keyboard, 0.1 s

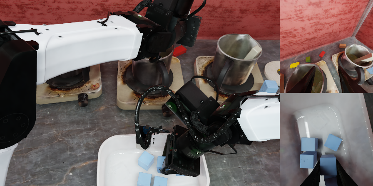R 75 560 279, -42 91 5, 15 1 99, 29. L 115 356 559, 36 40 84, 92 0 -40, 48. Camera 599, 2 74 67, 100 -2 0

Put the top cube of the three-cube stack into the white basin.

R> x15
